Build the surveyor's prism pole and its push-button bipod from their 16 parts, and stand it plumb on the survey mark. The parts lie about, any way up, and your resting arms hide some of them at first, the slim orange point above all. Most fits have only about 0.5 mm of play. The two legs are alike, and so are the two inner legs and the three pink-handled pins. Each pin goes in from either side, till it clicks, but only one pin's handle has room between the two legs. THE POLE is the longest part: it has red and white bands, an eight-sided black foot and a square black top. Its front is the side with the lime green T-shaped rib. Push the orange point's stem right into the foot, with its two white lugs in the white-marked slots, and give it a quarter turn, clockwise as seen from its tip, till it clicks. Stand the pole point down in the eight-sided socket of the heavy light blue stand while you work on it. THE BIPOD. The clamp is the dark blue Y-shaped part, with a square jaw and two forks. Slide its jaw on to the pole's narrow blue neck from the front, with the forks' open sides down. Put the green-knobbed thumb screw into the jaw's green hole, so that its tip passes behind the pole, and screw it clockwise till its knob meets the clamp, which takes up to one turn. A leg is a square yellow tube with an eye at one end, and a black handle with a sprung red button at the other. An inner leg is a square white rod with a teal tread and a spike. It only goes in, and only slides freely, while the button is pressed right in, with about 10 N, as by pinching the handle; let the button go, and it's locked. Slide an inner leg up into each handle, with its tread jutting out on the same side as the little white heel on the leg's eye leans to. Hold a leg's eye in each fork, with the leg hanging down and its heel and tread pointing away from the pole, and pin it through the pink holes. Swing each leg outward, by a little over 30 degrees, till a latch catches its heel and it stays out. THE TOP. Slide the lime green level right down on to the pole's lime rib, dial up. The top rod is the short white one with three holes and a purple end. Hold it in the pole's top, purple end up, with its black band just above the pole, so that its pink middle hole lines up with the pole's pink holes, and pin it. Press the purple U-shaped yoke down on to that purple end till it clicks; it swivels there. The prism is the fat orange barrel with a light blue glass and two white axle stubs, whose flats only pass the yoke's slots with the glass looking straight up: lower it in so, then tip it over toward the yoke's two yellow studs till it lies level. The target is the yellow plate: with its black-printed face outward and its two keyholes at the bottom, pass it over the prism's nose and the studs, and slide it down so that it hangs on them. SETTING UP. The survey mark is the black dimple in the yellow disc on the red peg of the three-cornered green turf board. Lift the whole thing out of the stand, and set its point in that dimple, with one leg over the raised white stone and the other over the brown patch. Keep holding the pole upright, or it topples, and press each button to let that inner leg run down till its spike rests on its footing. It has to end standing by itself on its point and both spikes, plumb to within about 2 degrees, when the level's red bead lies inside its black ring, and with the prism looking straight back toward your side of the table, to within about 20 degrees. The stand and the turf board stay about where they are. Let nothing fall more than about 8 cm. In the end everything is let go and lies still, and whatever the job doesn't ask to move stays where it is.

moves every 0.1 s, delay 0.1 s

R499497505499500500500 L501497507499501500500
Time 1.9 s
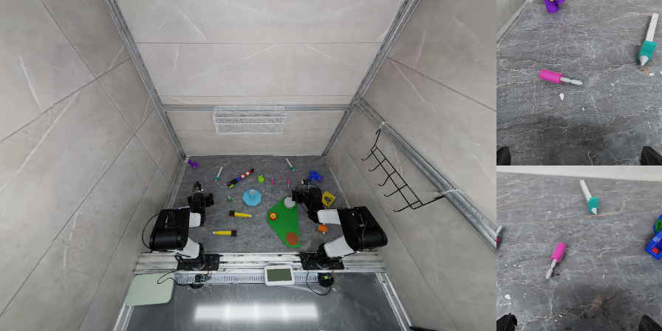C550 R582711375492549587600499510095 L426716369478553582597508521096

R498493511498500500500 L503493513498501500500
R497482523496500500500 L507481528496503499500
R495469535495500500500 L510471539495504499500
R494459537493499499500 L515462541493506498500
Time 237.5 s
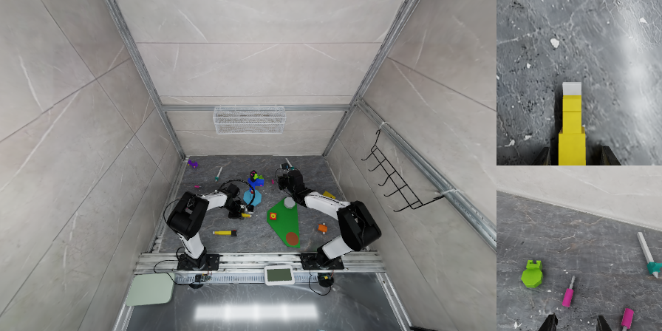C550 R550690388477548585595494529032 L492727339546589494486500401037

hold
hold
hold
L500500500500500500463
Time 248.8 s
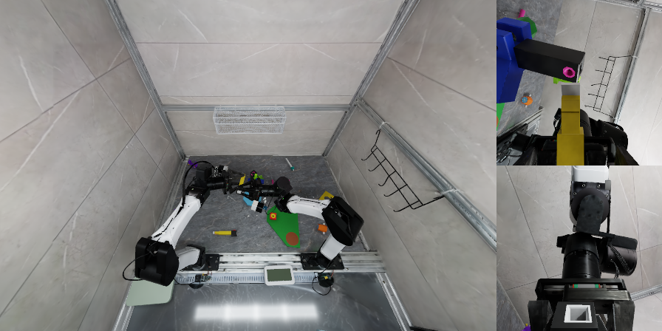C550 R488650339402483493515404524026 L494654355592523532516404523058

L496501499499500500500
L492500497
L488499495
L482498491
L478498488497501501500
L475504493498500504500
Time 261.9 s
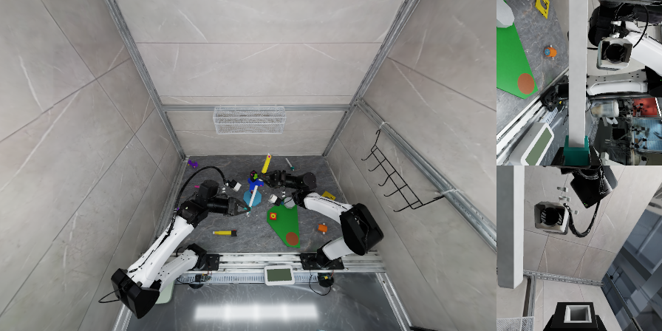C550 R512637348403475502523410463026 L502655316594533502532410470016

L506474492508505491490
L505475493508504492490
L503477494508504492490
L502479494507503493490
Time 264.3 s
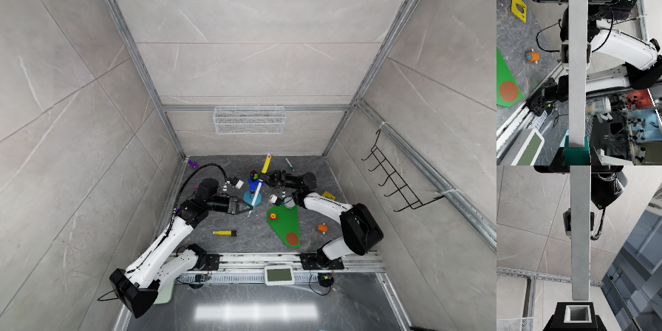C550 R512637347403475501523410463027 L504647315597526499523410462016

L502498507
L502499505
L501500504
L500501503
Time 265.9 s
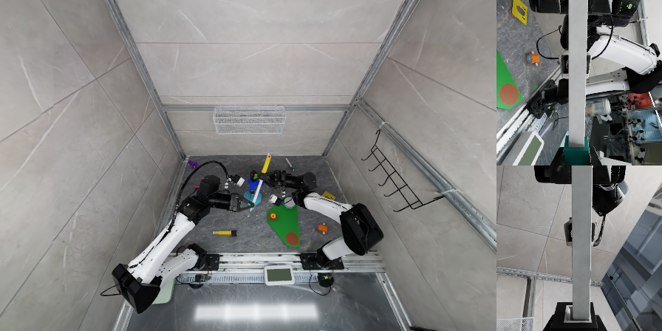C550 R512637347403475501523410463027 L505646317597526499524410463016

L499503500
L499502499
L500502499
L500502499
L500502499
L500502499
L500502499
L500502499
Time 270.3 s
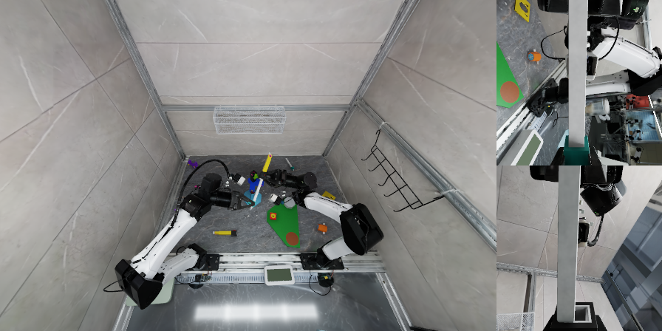C550 R513636349403474504523410463027 L505647319596527497525409466016

L499496501504500499490
L498496502504500499490
L498496502504500499490
L497496502504500499490
L497496502504500499490
L498496501504500499490
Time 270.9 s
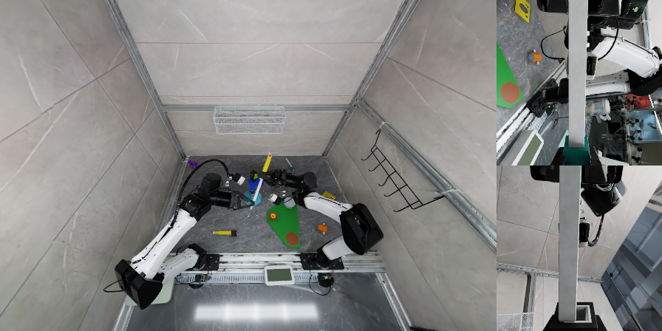C550 R513636349403474504523410463027 L505647319596528498525410465016

L499495501503500499490
L500496501503500499490
L500497501503500499490
L500498501503500499490
L499499502503500499490
L498498502503500499490
L498498502503500499490
L498497501503500499490
L499497501503500499490
L499497501503500499490
L499498501503500499490
L499498501503500499490
L499498501503500499490
L499498501503500499490
L499498501
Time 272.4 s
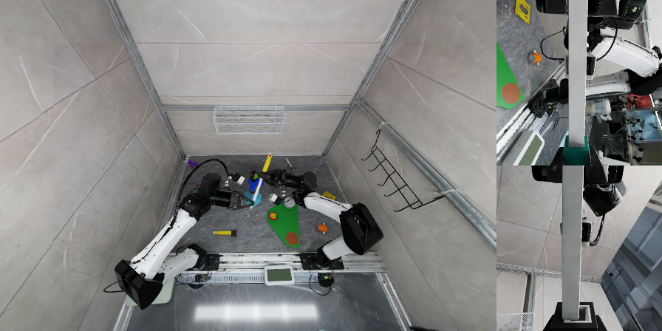C550 R513636349403474504523410463027 L505647319596528498525410464016

L500498501
L500498500
hold
hold
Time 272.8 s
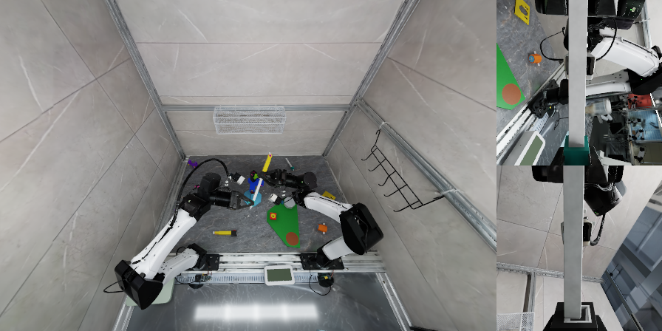C550 R513636349403474503523410463027 L505646319596527498524410463016

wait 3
L501500501
L502500501
L502500502
L503500502
L503500503500499499490
L503500503
L503500503
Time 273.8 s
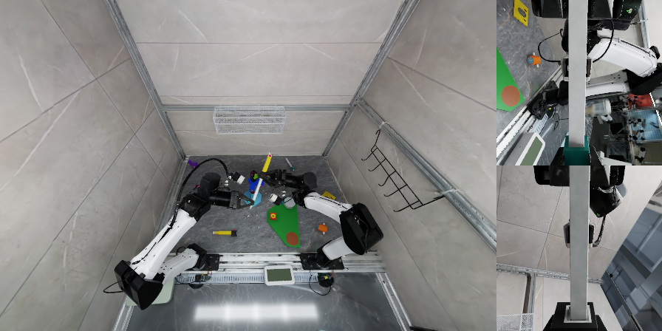C550 R513636349404474504523410463027 L505646320596526498524410463016

L502501502
L502501502
L502501502
L501501501
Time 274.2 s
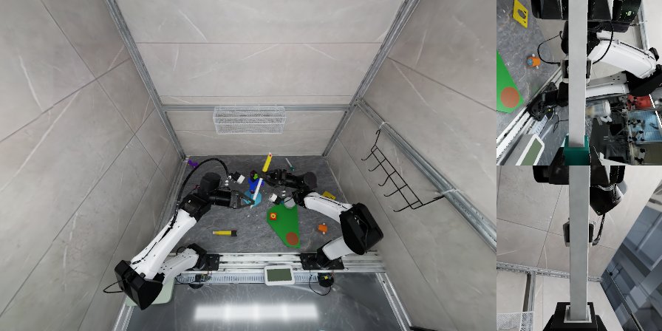C550 R513636349404474504523410463027 L505646320597526499524410463016

hold
hold
hold
hold
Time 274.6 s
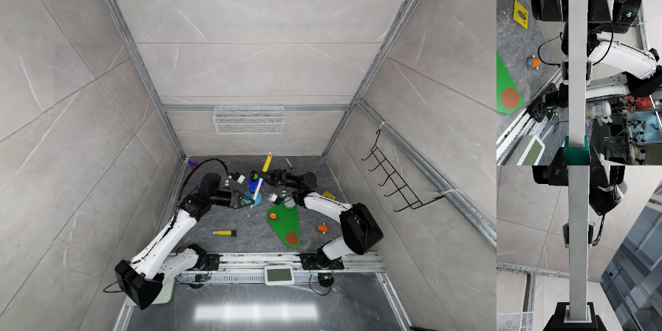C550 R513636349404474504523410463027 L506646320597526499524410463016

hold
L499500499
L499500499499502501490
L499500500
L499499502
R500499502 L499497503498502501490
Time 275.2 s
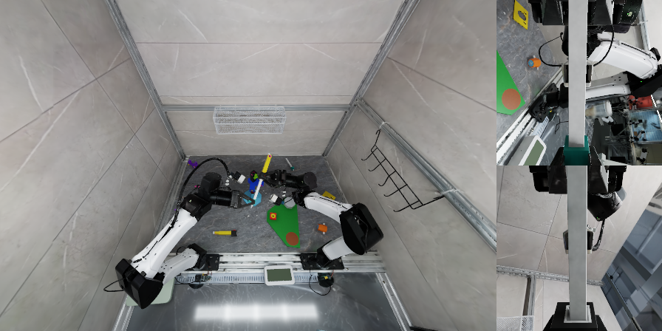C550 R513637348403475502523410463027 L506646321597526499524411461016

R501499503 L500496504498502501490
R500499502 L501496504497502501490
R500499502 L500496503497502501490
R500499502 L500497503497502501490
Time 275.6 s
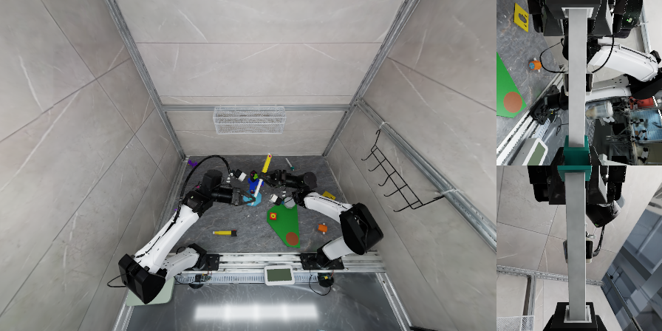C550 R513637348403475502523410463027 L507645324596526499524411461016

L501497502497502501490
L501497502497501501490
L501497502497501501490
L501496502497501501490
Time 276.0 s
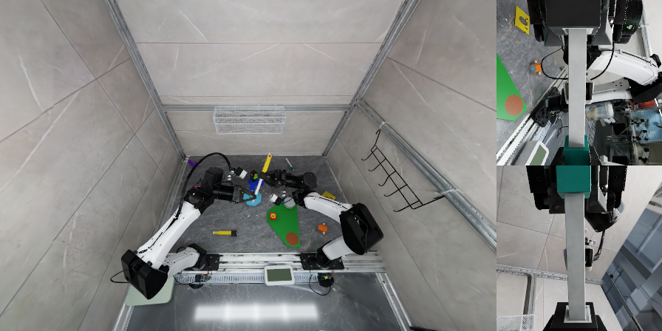C550 R513636349403474503523410463027 L507645326596527499524411460016

L501496503497502501490
L502496504497502501490
L502497503497502500490
L502497502497502500490
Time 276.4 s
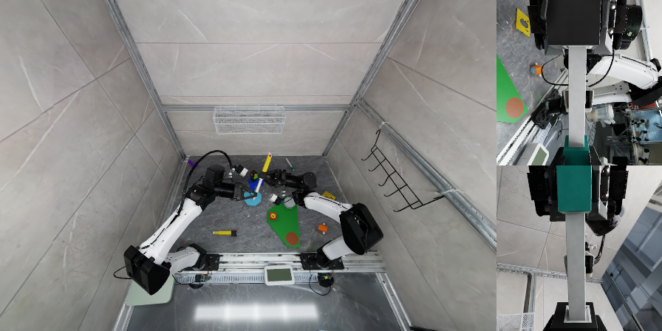C550 R513636349403474504523410463027 L508644328596527499525411461016

L502497502497502500490
L502496504497502500490
L502497504497502500490
L502497503497502500490
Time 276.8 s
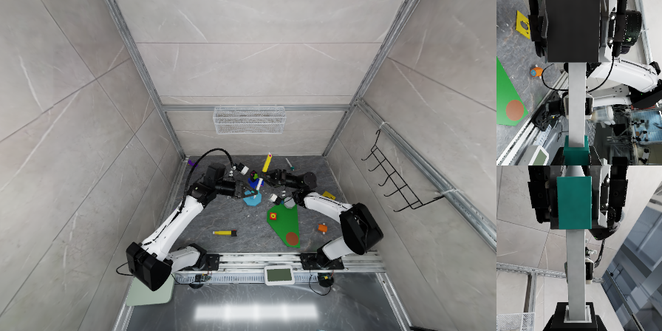C550 R513636349403474504523410463027 L509643331596527499524411461016

L503497503497502500490
L503497503497502500490
L503496504497502501490
L503496504497502501490
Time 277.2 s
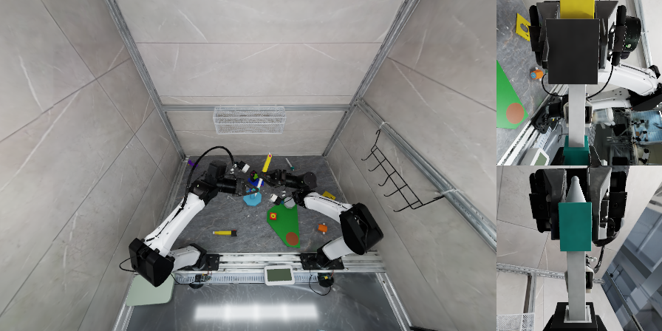C550 R513636349403474503523410463027 L510642333596527499524411460016

L502497503497502500490
L502498502496502500490
L502498502496502500490
L502498503496502500490
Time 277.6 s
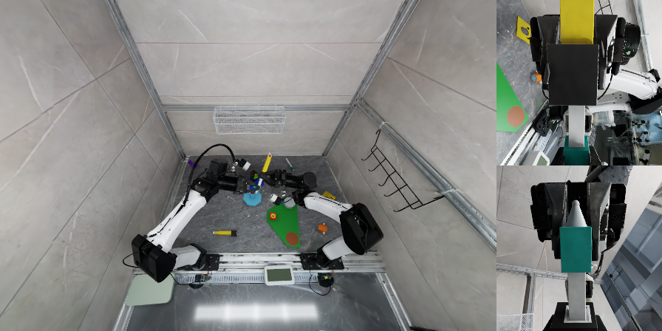C550 R513636349403474503523410462027 L511641335596527499524412460016

L502497503496502501490
L503497504496502501490
L503498503496502501490
L502499502496502500490
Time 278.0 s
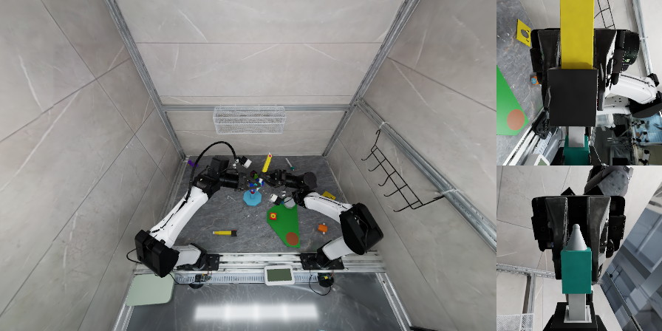C550 R513636349403474503523410462027 L512640338596527499525411460016

L502499502496502500490
L502498503496502500490
L503498504497502501490
L503498504497502501490
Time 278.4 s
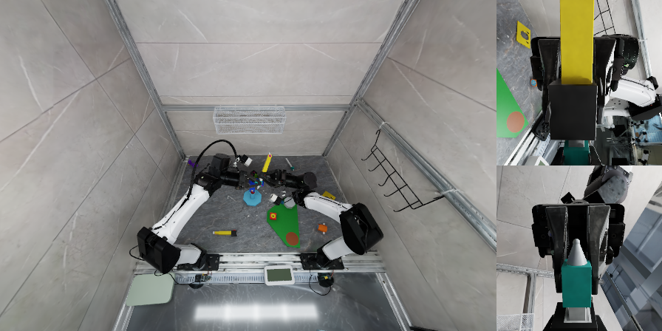C550 R513636349403474503523410463027 L513640340596527499524411461016

L502499503497502501490
L502499501497502501490
L500500500500500500490
R500500500
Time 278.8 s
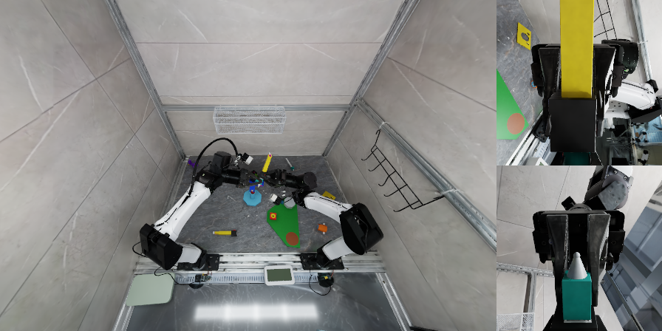C550 R513636349403474504523410463027 L514639341596527498525411461016

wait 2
R501499501
R503498503
R503498503500500500540
R502498503500500500540
R502498503500501500534
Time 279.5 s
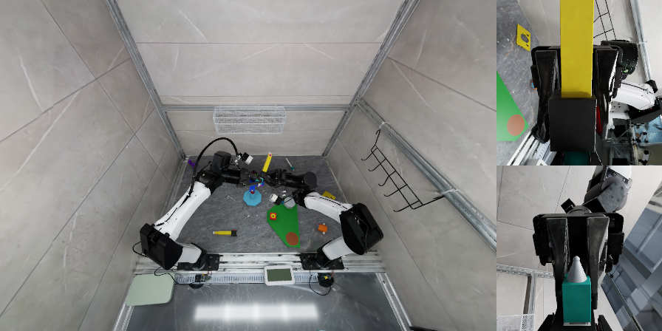C550 R513636348403475502523410464048 L514639342596527499524412459016

R502497506 L499504496496501501490
R503496506501503501500 L498505495495501502490
R503495506501503502500 L498505495495501502490
R503495505502503502500 L499505495496501502490
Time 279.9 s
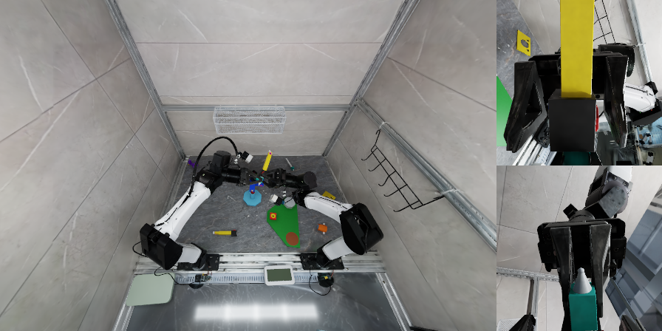C550 R513637348403476501522409465067 L514638343596526500524412458016

R502495504502503502500 L499503496497501501490
R504496504502502502500 L497503494498501502490
R507497504501502502500 L495503492499500504490
R511499503 L488506484500500509490
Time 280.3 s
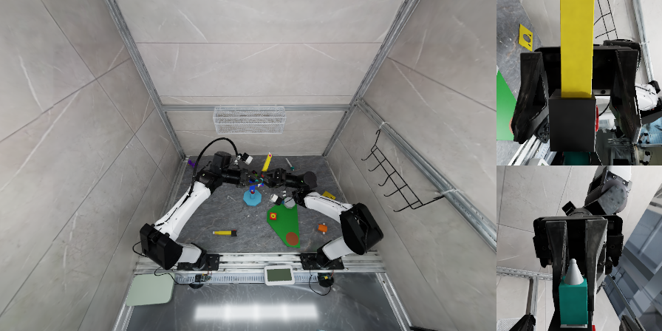C550 R513636348403475502523409464067 L513641341596529499526412461016

R514502502 L482506478502499513490
R519506500 L477507472504500518490
R523511497 L473508468505501521490
R524514495 L474515468503503524490
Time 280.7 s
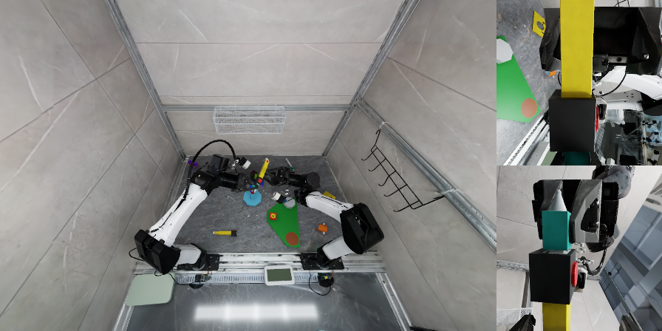C550 R519636351404473505523410463067 L508642334591542500538417460016

R522513493 L475523468500503525490
R514510492 L483535472496503526490
R507509492 L490542475493502526490
R502509494499498498500 L497546481493499526490
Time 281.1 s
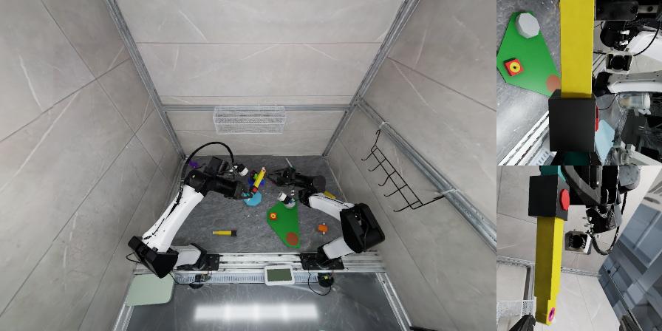C550 R524636350404473504524411462067 L503648327581559497553426459016

R501510496498499498500 L502550487493497525490
R501510497498499498500 L502544494493495520490
R501510497498499498500 L502546498494493520490
R501508498 L504547499495492521490
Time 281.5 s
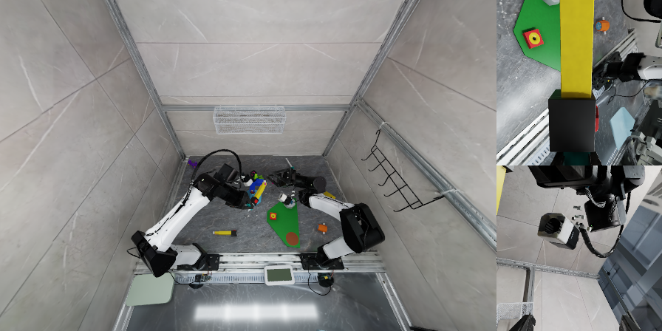C550 R524637349404473503524410462067 L503659321567574493566436461016

R501504499 L506541499496493518490
L508543501498492519490
L508545502500491519490
L508541501501492517490
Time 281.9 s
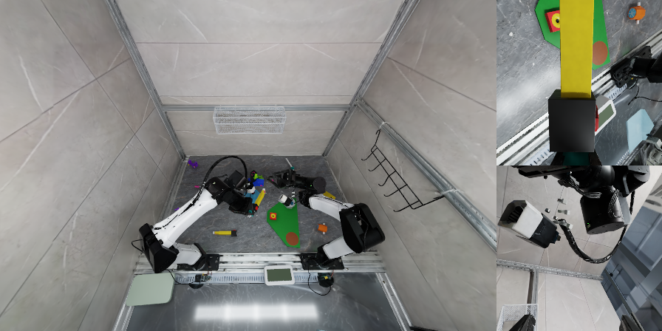C550 R524639349403474503523410463067 L505671318554584492577447465016

L507544501502491518490
L507545503504491518490
L507542502505491517490
L507545502507491517490
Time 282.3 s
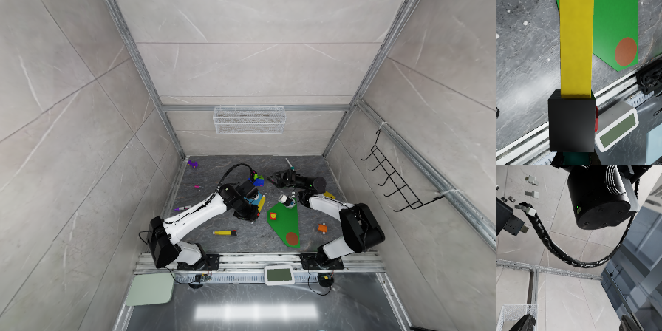C550 R524639349403474503523410463067 L507684315537593495587463467016

L507546502509491517490
L507543502509491516490
L507545502510491516490
L506546502513490515490
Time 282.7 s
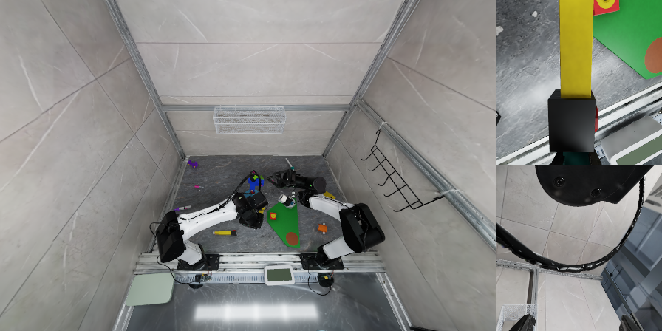C550 R524639349403474503523410463067 L510695313526597501591476468016

L505543502513491514490
L503542502513492513490
L503538505513492510490
L501535505512493509490
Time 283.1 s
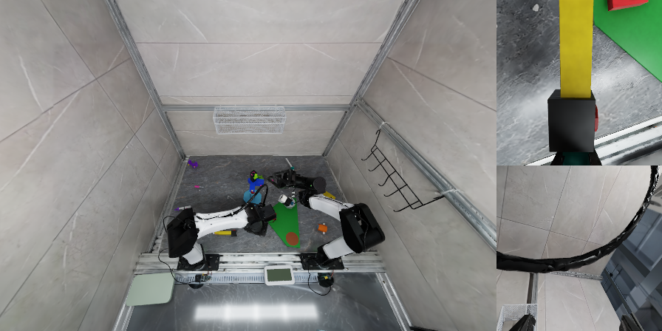C550 R524639349403474503523410463067 L513708311514598511595491469016

L499527505510493508490
L498523506508494506490
L496521506507495505490
L494522505506496505490
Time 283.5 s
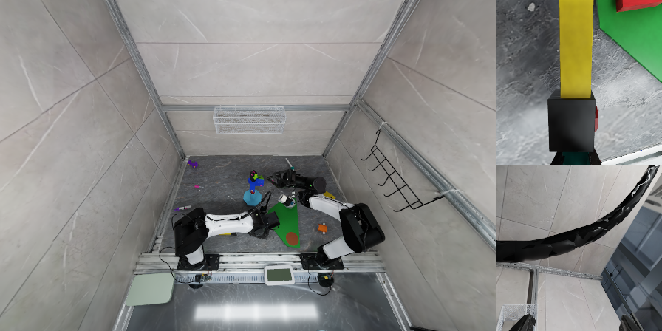C550 R524639349403474503523410463067 L515714311511598517596494471016

L493521503505497506490
L494519503505497506490
L494516502504497506490
L493516502504497506490
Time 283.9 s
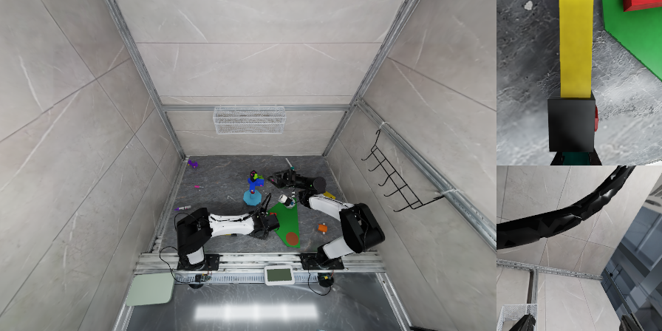C550 R524639349403474503523410463067 L515718311510598518596495472016

L491517502504497506490
L491517502503497506490
L491515502503497506490
L492512502503498506490
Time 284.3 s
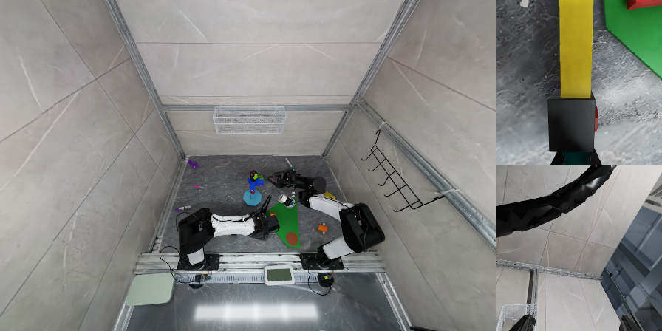C550 R524639349403474503523410463067 L515720312510598519596495472016

L491510502503498506490
L490510502503498506490
L490510501503497506490
L490510501503497506490
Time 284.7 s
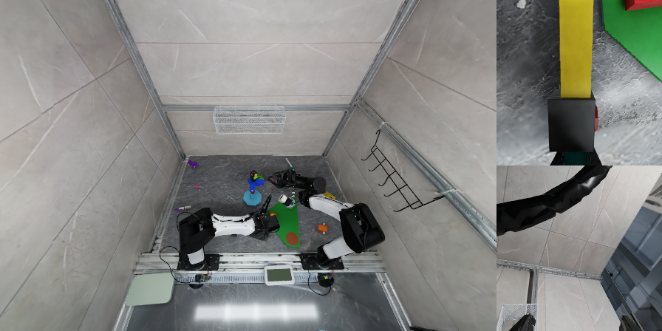C550 R524639349403474503523410463067 L515720312510598520596496472016

L491508501503498505490
L493505501502499504490
L496502501
L498500501
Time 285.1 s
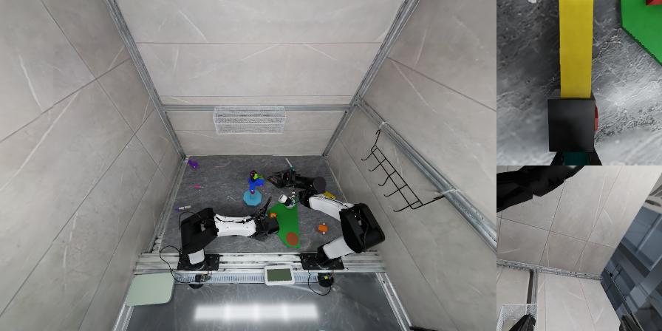C550 R524639349403474503523410463067 L513722312506597522596500474016

hold
hold
hold
hold
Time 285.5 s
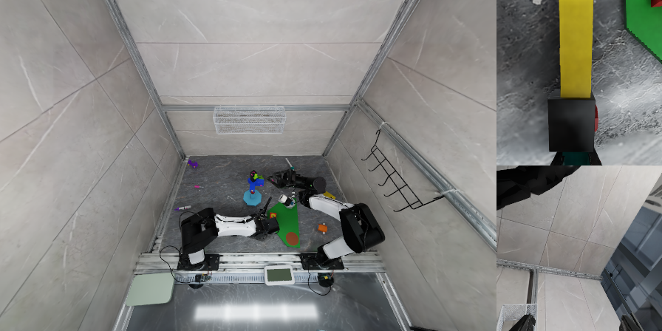C550 R524639349403474503523410463067 L513723312505597522597501474016

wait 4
L502501500
L502504500
L502506500
L502509500
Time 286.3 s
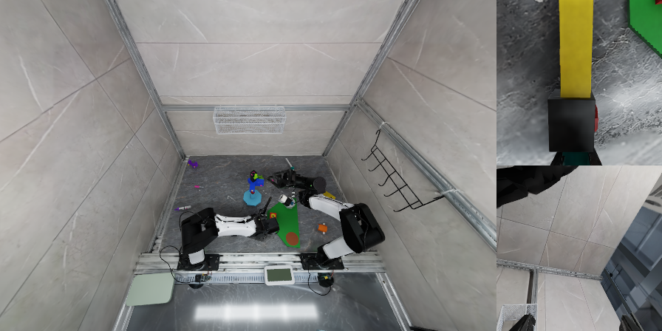C550 R524639349403474503523410463067 L512723312504597522597502474016

L502509500
L501510500
L500508499
L500507499
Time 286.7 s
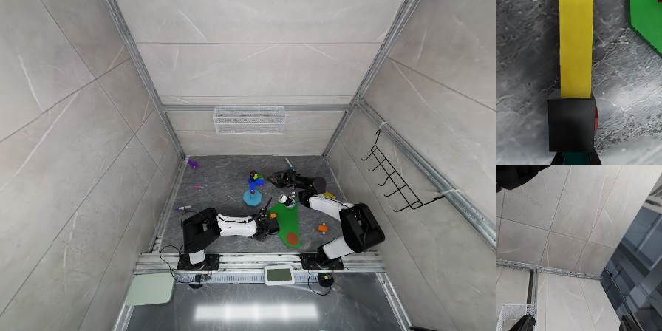C550 R524639349403474503523410463067 L513725312504597522597502474016

L500505499
L500504499
L499504499
L499504499
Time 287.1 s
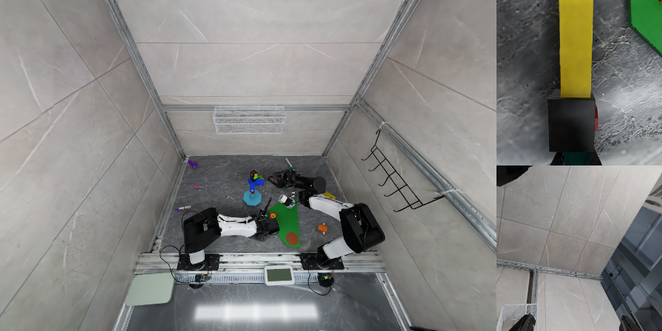C550 R524639349403474503523410463067 L513725312505597522597501474016

L499504499
L500502499
hold
hold
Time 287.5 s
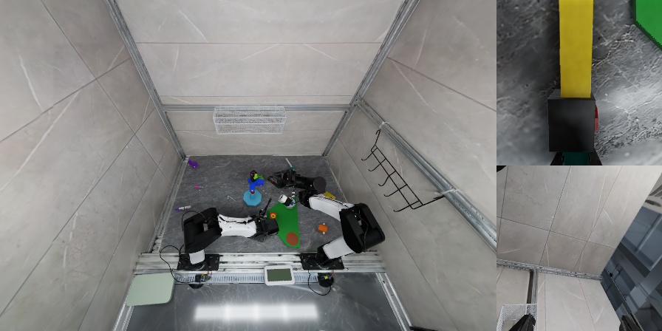C550 R524639349403474503523410463067 L513726312505597522597501474016

hold
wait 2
L500500500499500500540
L500500500499500500540
L500500500499500500532
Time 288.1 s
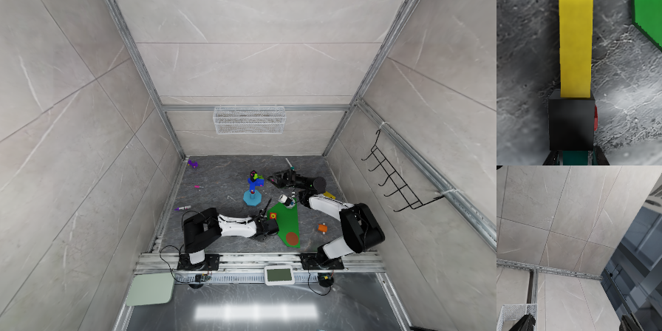C550 R524639349403474503523410463067 L513726312505597522596501474039

hold
hold
hold
hold
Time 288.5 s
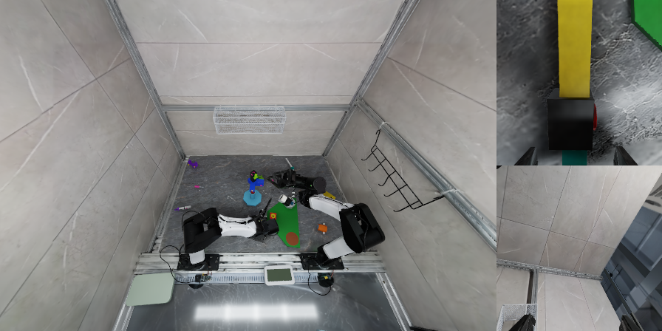C550 R524639349403474503523410463067 L513726312505597522596501474056

hold
R501501498497500500500 L499498500
R501503497495500500500 L499496499
R502507494488500499470 L499492498
R502510492481500499470 L499487498
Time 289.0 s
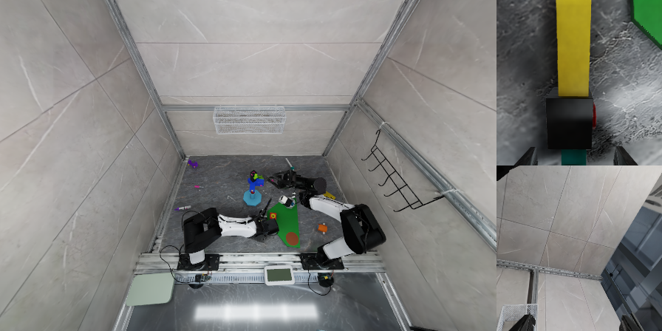C550 R525639347403475503523409465054 L513726312506598522596500474056

R503512491475500499483 L499479497
R502514491472500500500 L500471496
R502516492470500499500 L495463500502498497500
R502518493469500499500 L490457505502496496500
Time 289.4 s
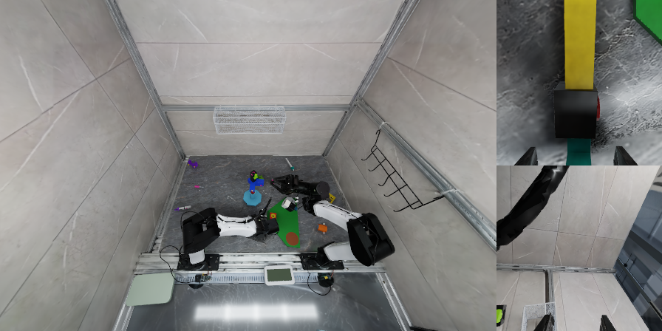C550 R527642344403476509522404481037 L512723311504598521596502474056

R501517493470499499500 L480460514502493495500
R500517493472499499500 L473464522502490495500
R498516495474499499500 L470471525502489496500
R498516495475500499500 L467476523502490497500
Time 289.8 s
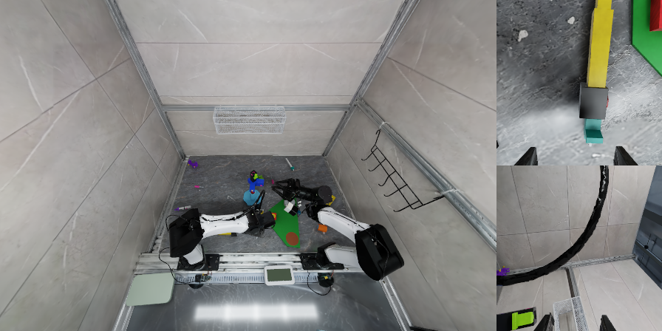C550 R528646340403480515521402506037 L506711317508597524598496483056

R499515494476500499500 L466480521501492497500
R499516494476500498500 L465480522501492497500
R499516493476500498500 L466478523502492496500
R499518493476500498500 L467478523503493496500
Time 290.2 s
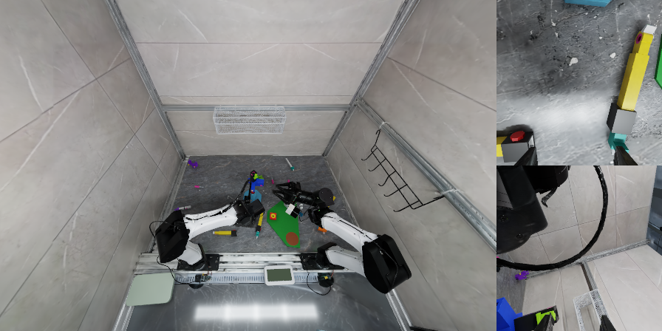C550 R529648337404483520521405523037 L496705326509596526600493495056

R499519493476500498500 L467479522503493497500
R499520494476500498500 L467479522503493497500
R499519493475500498500 L467479522504493497500
R500519492476500498500 L469478522504493497500
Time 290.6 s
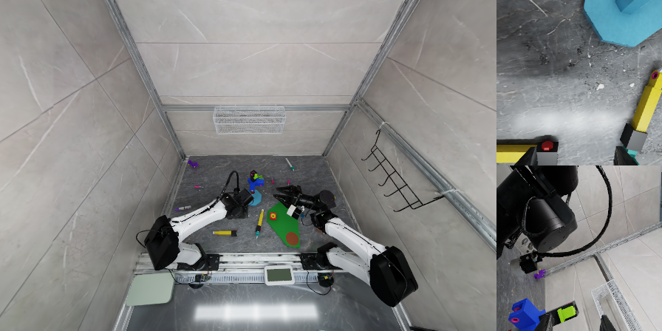C550 R530651335404488525521410539037 L485700334508595529599490506056

R500519491476500498500 L470475524505493496500
R500520491476500498500 L472473525506493496500
R499520491475500497500 L474471527507493496500
R499521491474500497500 L474469528508494496500
